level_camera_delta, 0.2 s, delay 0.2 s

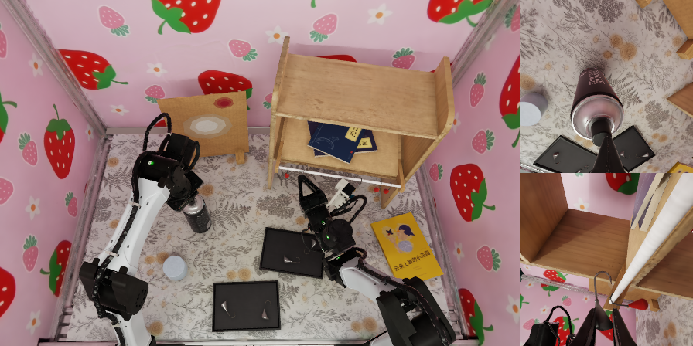R 114 832 420, -37 -12 92, 13 98 17, 17. L -193 869 394, 6 98 20, 68 -19 71, 0. Camera 1085, 0 88 47, 100 0 0

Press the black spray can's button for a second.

R505500503501501501483 L500500500
